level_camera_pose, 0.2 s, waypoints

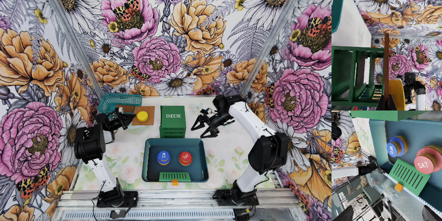R 156 650 393, -75 62 -22, 66 75 -11, 82. L -207 714 550, 87 1 49, -1 -100 4, 5. Camera 886, -1 77 64, 100 2 0
R539663348425562478566575489082 L448678388587501549499400504005

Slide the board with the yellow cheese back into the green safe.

R539663348425563478566575489082 L448682388590500545500400499000
